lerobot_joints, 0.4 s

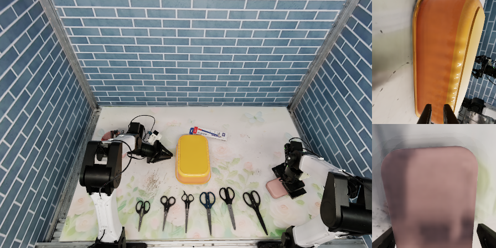R joints -10 90 48 -44 10 62, 251 -378 23, 3 -17 -98, -95 -30 2, 88. L joints -4 117 71 -30 59 -18, 378 134 63, 5 -86 -51, 6 -50 86, 12. Camera -118 78 887, 64 -2 -77, -1 -100 2
{"right_j1.pos": -9.5, "right_j2.pos": 90.3, "right_j3.pos": 48.4, "right_j4.pos": -44.1, "right_j5.pos": 10.0, "right_j6.pos": 62.0, "right_grip.pos": 100, "left_j1.pos": -3.5, "left_j2.pos": 116.7, "left_j3.pos": 70.6, "left_j4.pos": -29.5, "left_j5.pos": 58.6, "left_j6.pos": -18.3, "left_grip.pos": 14}

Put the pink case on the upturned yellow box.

{"right_j1.pos": -9.6, "right_j2.pos": 90.9, "right_j3.pos": 47.9, "right_j4.pos": -42.7, "right_j5.pos": 9.2, "right_j6.pos": 61.2, "right_grip.pos": 100, "left_j1.pos": -3.5, "left_j2.pos": 116.7, "left_j3.pos": 70.6, "left_j4.pos": -29.5, "left_j5.pos": 58.6, "left_j6.pos": -18.3, "left_grip.pos": 12}
